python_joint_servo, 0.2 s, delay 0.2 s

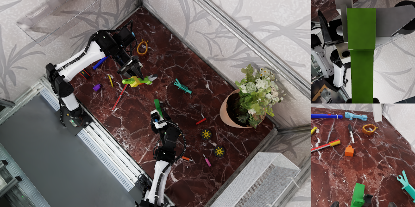R joints 28 80 40 14 -31 -29, 309 -41 174, 44 82 -37, 90 -37 24, 48. L joints -6 104 104 -76 74 -72, 336 106 316, -5 -96 -27, 85 -18 50, 18. Camera 179 -152 1166, 15 15 -98, 71 -70 0
right.servo_j([0.493, 1.391, 0.704, 0.242, -0.547, -0.502])
right.gripper.move(0.048)
left.servo_j([-0.109, 1.816, 1.812, -1.334, 1.284, -1.264])
left.gripper.move(0.018)

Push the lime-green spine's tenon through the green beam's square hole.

right.servo_j([0.510, 1.458, 0.846, -0.181, -0.387, -0.473])
left.servo_j([-0.105, 1.808, 1.802, -1.338, 1.285, -1.263])
left.gripper.move(0.000)
